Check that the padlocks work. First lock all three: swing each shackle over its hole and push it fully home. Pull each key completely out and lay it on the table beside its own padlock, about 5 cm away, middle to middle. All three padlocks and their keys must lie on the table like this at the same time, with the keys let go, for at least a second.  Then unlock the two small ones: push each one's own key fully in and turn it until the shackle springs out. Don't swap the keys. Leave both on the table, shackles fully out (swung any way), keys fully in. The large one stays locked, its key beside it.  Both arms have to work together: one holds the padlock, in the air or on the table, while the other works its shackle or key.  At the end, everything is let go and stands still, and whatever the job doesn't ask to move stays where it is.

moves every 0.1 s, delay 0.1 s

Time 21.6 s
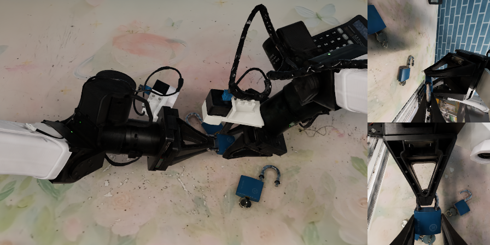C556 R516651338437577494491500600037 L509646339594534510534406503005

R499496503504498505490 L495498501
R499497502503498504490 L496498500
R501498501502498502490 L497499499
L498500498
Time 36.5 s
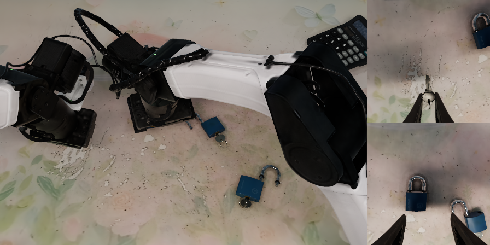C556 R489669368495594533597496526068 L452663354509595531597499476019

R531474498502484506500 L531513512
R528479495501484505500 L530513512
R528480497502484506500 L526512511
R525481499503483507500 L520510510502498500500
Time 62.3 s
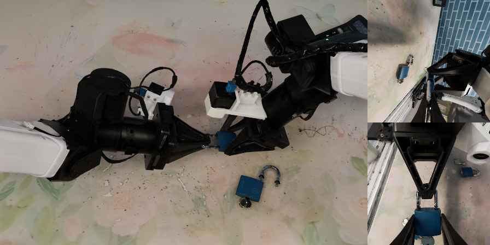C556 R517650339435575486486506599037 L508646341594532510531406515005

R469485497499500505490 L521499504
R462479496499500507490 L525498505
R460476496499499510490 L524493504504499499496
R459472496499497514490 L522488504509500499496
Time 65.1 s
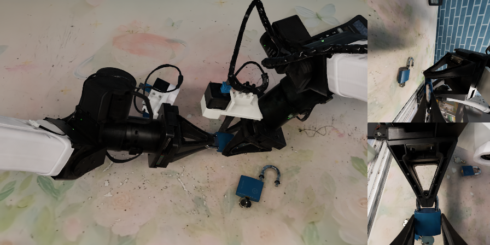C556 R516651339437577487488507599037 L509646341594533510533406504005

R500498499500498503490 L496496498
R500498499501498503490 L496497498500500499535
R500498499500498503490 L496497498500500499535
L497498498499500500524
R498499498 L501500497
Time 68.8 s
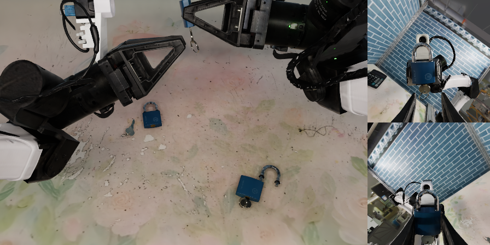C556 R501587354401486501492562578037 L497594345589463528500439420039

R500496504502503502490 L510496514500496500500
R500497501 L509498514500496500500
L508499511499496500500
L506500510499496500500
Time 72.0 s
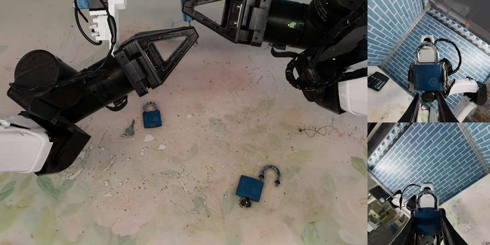C556 R501587355401484504493561579037 L501593349588464532503439421019

L499499500500500499495
L499499500500501499495
L499499500500501499495
R500499501 L499500499500501499505
R500498501 L499501499
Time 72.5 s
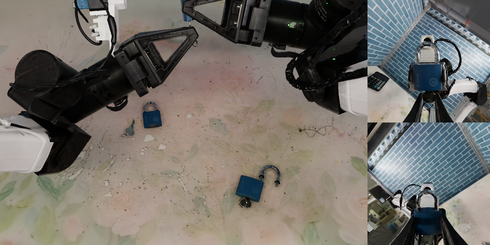C556 R501587355401484504493561579037 L501593349588464532503439421019

R499497501 L500502498
R499496502 L500503498499500500500
R499495502501500500490 L500504497
R499493503 L500505497
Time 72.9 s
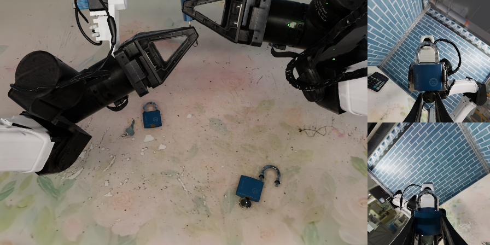C556 R501587355401484504493561579037 L501593349588463531503439421019

R498492504 L500507496
R498490504502500500490 L501508495
R498489505503500500490 L501511494497500501500
R498488506503501501490 L502514493497500501500
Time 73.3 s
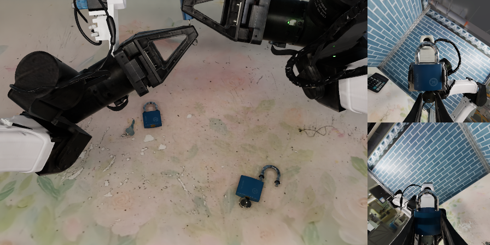C556 R500586355401485503493561579037 L501592349587462532503439421019

R498486507504502501490 L503518492496501502500
R498484509504502502490 L503520492495501502500
R499483509504503502490 L504520493495502503500
R500484510504504503490 L504521493495502504500
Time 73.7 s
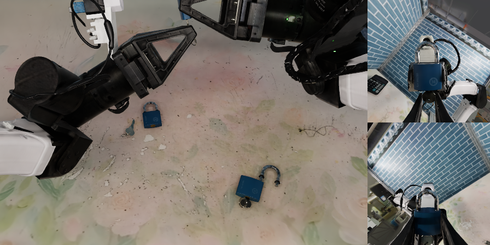C556 R499585354401487499491562578037 L500592348585459534503440420019

R501485511504505503490 L505522494495503505500
R501485510504505503490 L505522494495503505500
R501485510505505504490 L506521494495503505500
R501485510505505504490 L506521494495503505500
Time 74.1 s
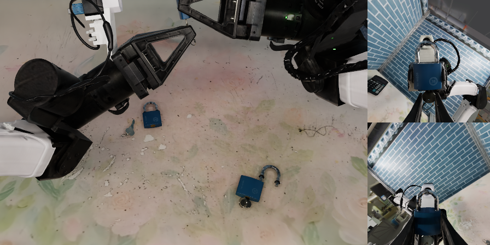C556 R499585354401487499492562578037 L500592348585459534503439420019

R502485510505505504490 L506521494495503505500
R502484508505505504490 L507519494496504505500
R503484506505504504490 L508518494496505505500
R502493502503502502490 L505515498496503505500
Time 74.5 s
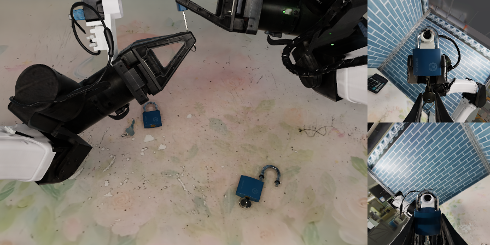C556 R499582356401484502493559581037 L501595346586461533502438422019

R501508497 L499504503
R500514497495497497490 L496495503
R500515497495497497490 L495491503502498498500
R500514496496497497490 L496490502502498497500
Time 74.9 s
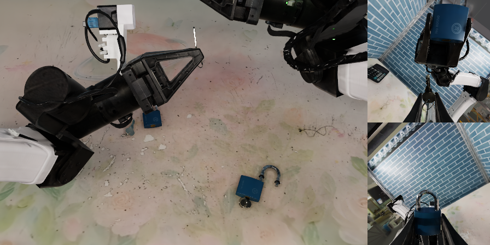C556 R499578357402481504493555583037 L503600346589467532503435424019

R499512496496497497490 L496490501503498497500
R499507496497497498490 L496491501502498497500
R499504497498498498490 L497491501502498497500
R499503498 L497491501502498497500
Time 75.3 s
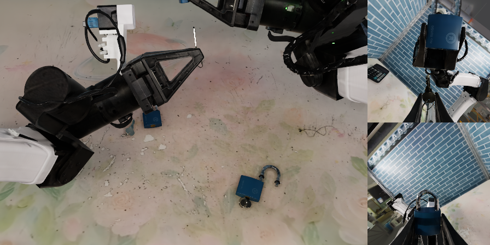C556 R499581356401483503493557582037 L503600346589467532503435424019

R499502499 L497492500502499498500
L498494500
L499495500
L500498501
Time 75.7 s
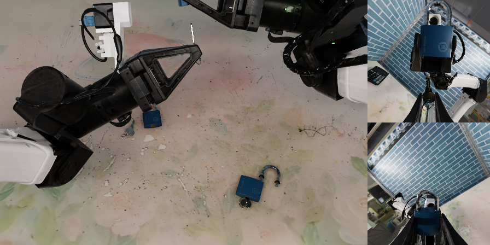C556 R499582357401485503493559581037 L502598346588465532503436423019

R500498499
R500498499
R500497499
R500497499
R501498499
R501498499
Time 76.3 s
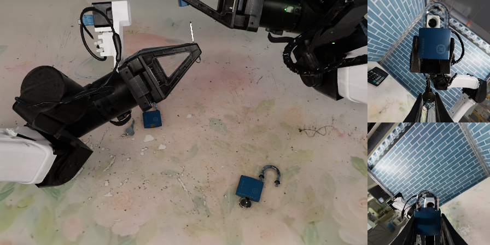C556 R499582357401485503493559581037 L502597346588465532503436423019

hold
hold
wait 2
R505507501499502496490 L496507499498499505500
R510514501497504492490 L492512497496498509500
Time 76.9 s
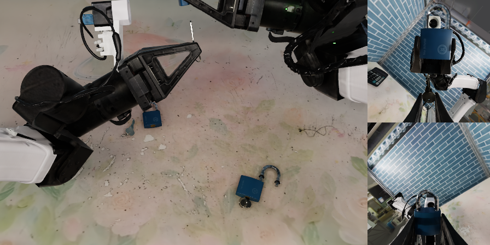C556 R499582356401485503493558581037 L502597346588465532503436423019

R512527502495507486490 L487522495493496516500
R513539504493509482490 L486536493490496522500
R509552506491511478490 L487552495487495527500
R508561509489513476490 L489564497484495531500
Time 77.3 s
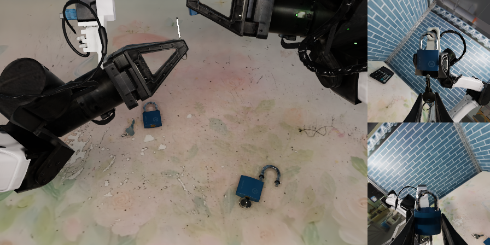C556 R503587355401498510507560580037 L496595344589475538514436425019

R507566509488514475490 L490571498482495532500
R506566507488513474490 L489573497482495533500
R506563505489513474490 L488571497482494532500
R505560501490512474490 L486567497483494532500
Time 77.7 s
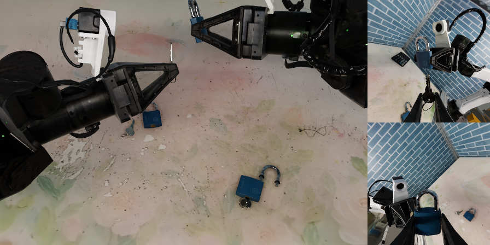C556 R505602358404519522530563571037 L494607343590500544532433433019

R505556500491511475490 L485560497485494531500
R505553501492511476490 L485553496487494530500
R505552502492511476490 L485552494487494530500
R505553503492511476490 L484551493487495530500
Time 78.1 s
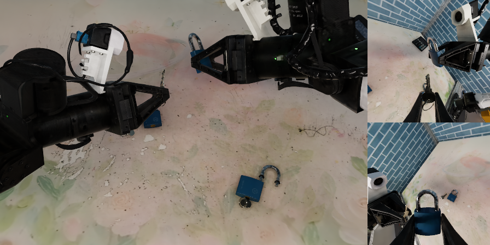C556 R506618358415544530553559561037 L490620345582530549555437445019

R504556505491512476490 L484551491487495530500
R504557506491512475490 L483553491487495530500
R504555506491513476490 L483555491486495530500
R504551506492513476490 L482554491486495530500
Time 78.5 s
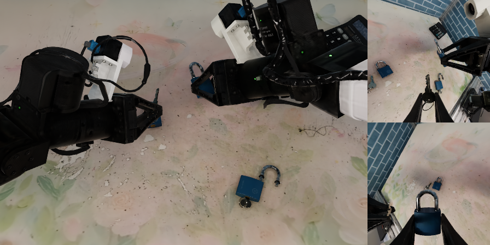C556 R506634357432566533572549550037 L487631344569553549573448455019

R504547508493514477490 L481550491486495530500
R503544509493514478490 L480548490487495530500
R503544508493514478490 L479547490487495530500
R504546507493515478490 L478548489487495530500
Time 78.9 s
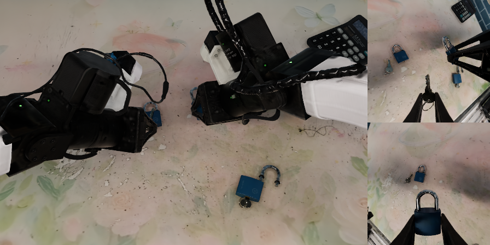C556 R507650358454582533586533539037 L485642344549574545586464465019

R504546505493515478490 L478547489487495530500
R505542504493514480490 L478543489488495528500
R505533504494512484490 L480534489490495523500
R506527503495511486490 L481529489491495520500
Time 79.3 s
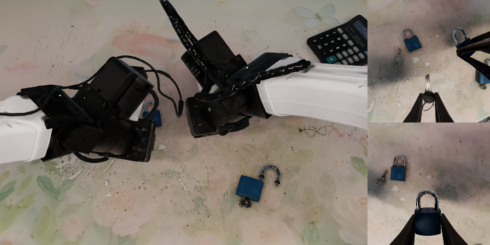C556 R507665359477592531595515526037 L482655344526589539595485472019

R505524502496510487490 L482525489492496518500
R503522500496508489490 L484523489492497516500
R503522498496506492490 L485519488493498513500
R504520498497505494490 L487514488494499510500
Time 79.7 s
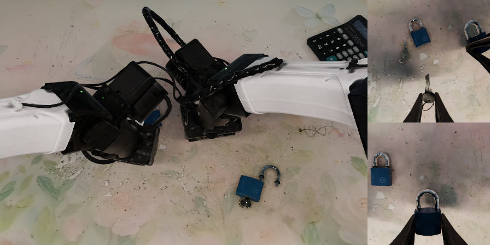C556 R508670360487595530598507520037 L480659344515592536597494476019

R504518499498504495490 L489511488496500508500
R503518499498503496490 L490510489496500507500
R502519498498502497490 L491510489496500507500
R501521498498502497490 L491510489496500507500
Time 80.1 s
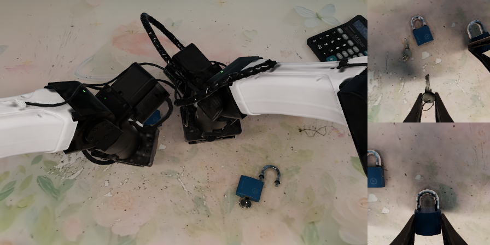C556 R508671360489595530598505519037 L479660344514592536597495476019

R502521497498502497490 L492510490496500506500
R503520496497502497490 L493508493497500505500
R503517496497502497490 L495505496498500503500
R503515496497502497490 L497503497
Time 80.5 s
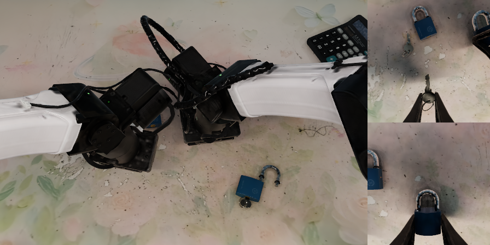C556 R508673360489595530598506519037 L478661342509594533597499476019

R503515496497502497490 L498502498
R503515496497502497490
R503512496497502497490
R502507497
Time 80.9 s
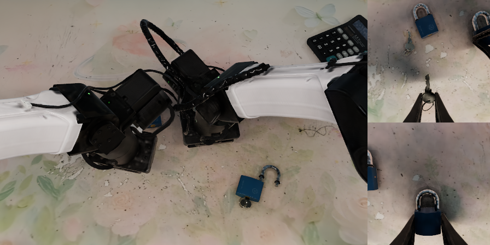C556 R508676360491595529598504517037 L478662342509594533597499476019

R501502498
hold
hold
hold
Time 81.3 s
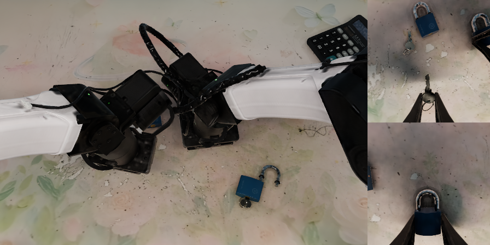C556 R508677360491595528599504516037 L477662342508594533597500476019

hold
hold
hold
hold
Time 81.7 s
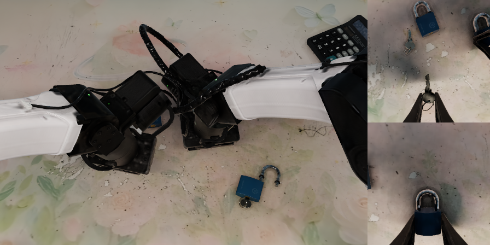C556 R509677359492596528599504516037 L477662341508594533597500476019

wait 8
R499499501
hold
R499499501501499500539
R500499501501499500539
R500497501500499500533
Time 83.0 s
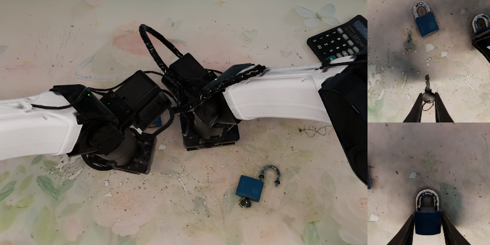C556 R509677359492596528599503516058 L477662342508594533597500476019

R500496500
R500486500
R502478499
R507470493500504499500
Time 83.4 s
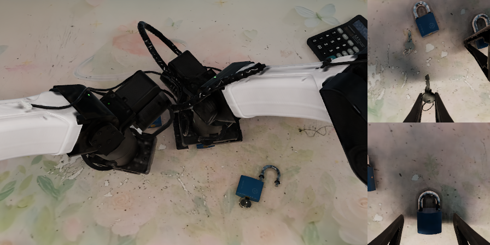C556 R508675360492596528599504517075 L477662342508594533597500476019

R513464487502508499500
R522463477503512499500
R528466471503515500500
R534476467502516499500
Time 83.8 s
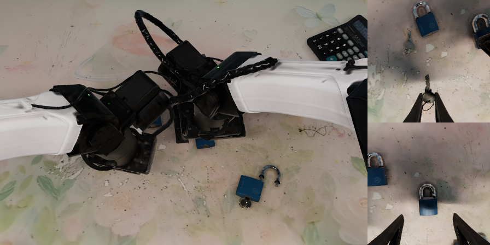C556 R510664356493594532599504510075 L477662342508594533597500476019

R539486464501517497500
R540491463501518497500
R539492465501518497500
R540494465502519498500
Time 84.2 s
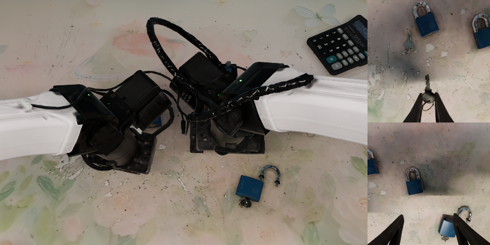C556 R518660347499594534600502497075 L477662342508594533597500476019

R541496465502519498500
R541500465502518498500
R538507468502518497500 L510503503
R535513472502518497500 L518507505
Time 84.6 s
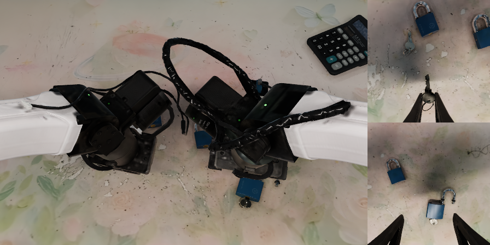C556 R528658336505593537598503481075 L477662342508594533597500476019

R527513481502514497500 L531513510
R520508489501510498500 L539515514
R513502496502506499500 L536510515
R511500497501504499500 L531508516503499499500
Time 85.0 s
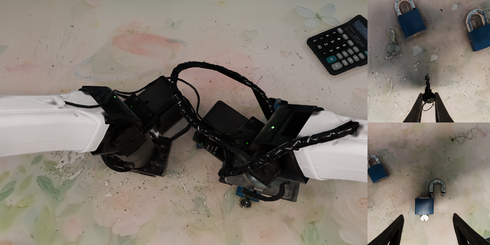C556 R532661332509593537596502472075 L485667342508595530597500475019

R511501496501503498500 L525507516503499499500
R511501496 L520506515
R509501497 L515507513
R507501497 L513507512
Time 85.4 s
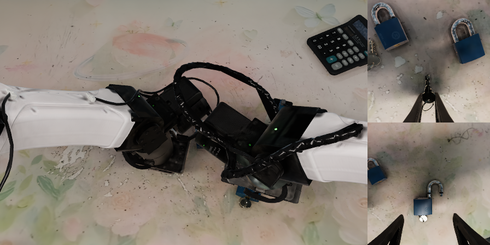C556 R533661332510592538595502469075 L492670345509595531597499475019

R504501498 L511505510
R503501499 L511504510
L511503510
L511502511
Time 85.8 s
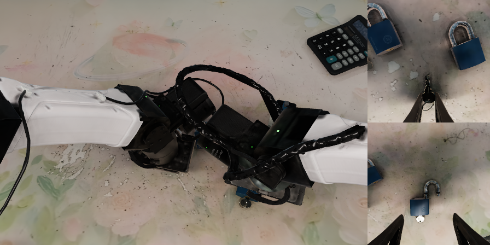C556 R535661331512592538595501469075 L494672347509595531597499475019

L511502511
L510502510
L510502510
L509502510
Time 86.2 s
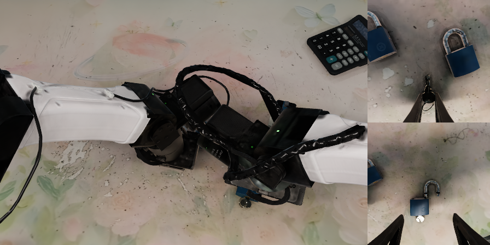C556 R535661331512592538595501469075 L496673349510595531597498475019

L507502508
L505501506
L503501505
L503501505
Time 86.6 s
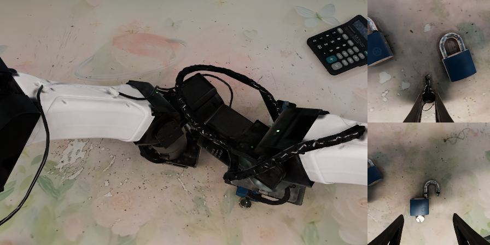C556 R535661331512592538595501469075 L497673350510594531597498475019

L503501505
L503501505
L502501503
hold
hold
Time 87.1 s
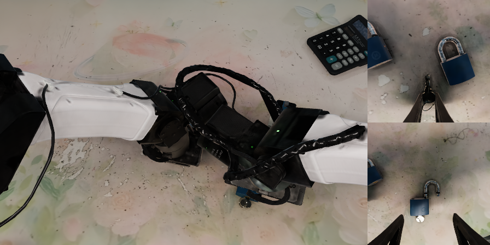C556 R535661331512592538595501469075 L498673351509594533597499475019

hold
hold
hold
hold
L499499499499500500514
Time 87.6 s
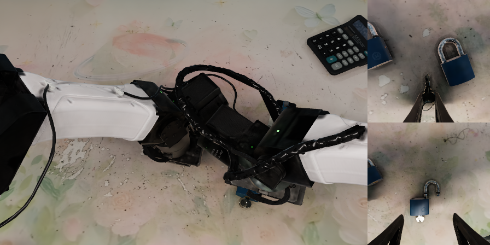C556 R535661331512592538595500469075 L498673351509594533597500475019

L500499499499500500513
L500496500499500500508
L500495500
L500485499
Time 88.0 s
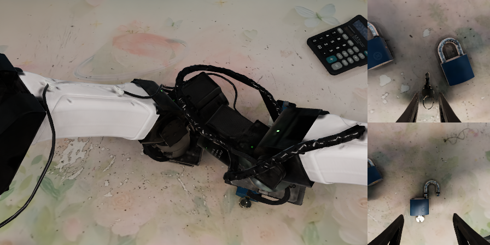C556 R535661331512592538595500469075 L499672351508594533597500475031

L499476499
R494510500 L496474498498500495500
R489521501 L494475497498500490500
R487531502 L490475495496499482500
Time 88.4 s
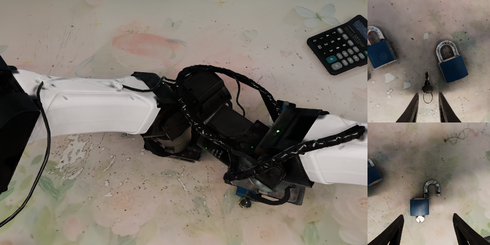C556 R534663331512592537595500469075 L499668351510594532597498475031

R486536503 L487478495493499477500
R488528503 L489478497492499473500
R489519504502501503500 L496476498493501471500
R490512504502501503500 L501474497494503469500
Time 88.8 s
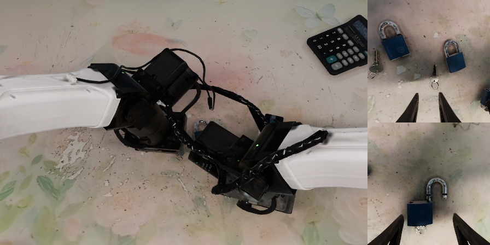C556 R532672331513592536595498470075 L491662351526593526596478482031

R493511504 L504472496494503468500
R495511502 L505470497495503468500
R497510501 L507469498495504468500
R497509501 L509467498495504467500
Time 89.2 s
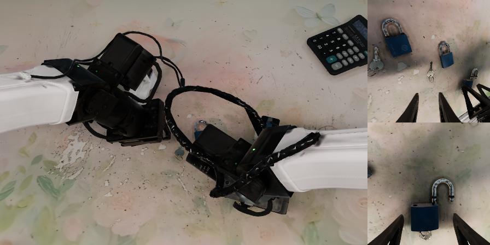C556 R531674332512592537595500470075 L488657351548586520588454488031

R497509501 L510466499495503467500
R497508501 L512465498495503467500
R498508500 L514463499496503466500
R498507500 L517462500496503466500
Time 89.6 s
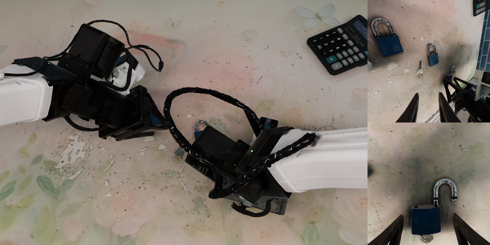C556 R530675332511592538595501470075 L488652352565574515576435494031

R499507500 L518463500497503467500
R499506500 L516467499499503473500
R499506500 L515470498500503475500
R499506500 L514473499500503477500
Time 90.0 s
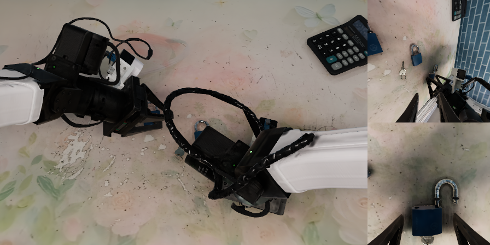C556 R530675332511592538595501470075 L491647353581557512557418501031

R499506500 L513475500500503479500
R499504500 L512477500501503480500
R499502500 L511481499500503481500
L510486498499503482500
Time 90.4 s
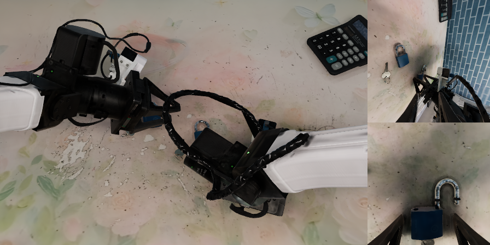C556 R530677332512592537595500469075 L494643354589544512544410504031

L510486498500503483500
L507486498502503486500
L505485497503504489500
L503486496504505492500
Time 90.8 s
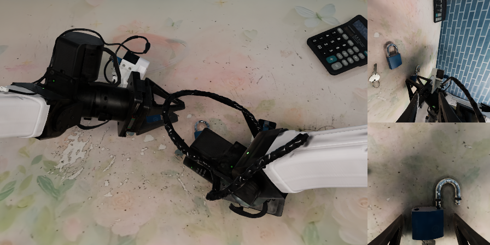C556 R530677332512592537595501469075 L496643355592537512537407508031

L502489495504505494500
L501491494504505495500
L501491494504504495500
L500493495503504496500
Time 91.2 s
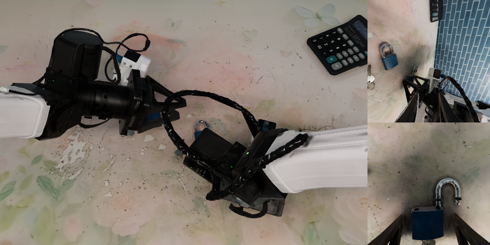C556 R530677332512592537595501469075 L497642354593534511534406506031

L499495497502503497500
L499495499502501498500
L499497500
hold
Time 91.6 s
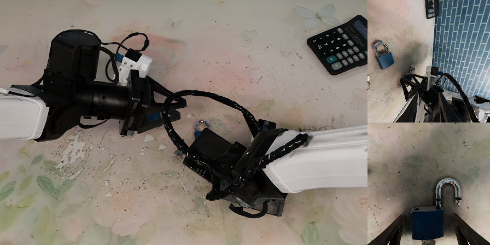C556 R530677332512592537595501469075 L497641353595531509531405504031

hold
hold
hold
hold
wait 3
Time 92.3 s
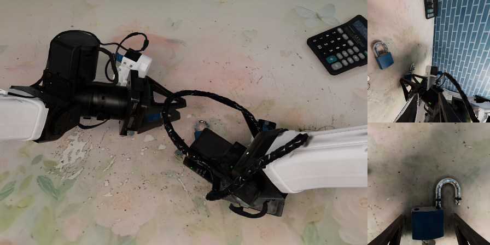C556 R530677332512592537595501469075 L497640353595531509531405503031

hold
hold
R500500500500500500460 L486496499
R500500500500500500460 L471492497
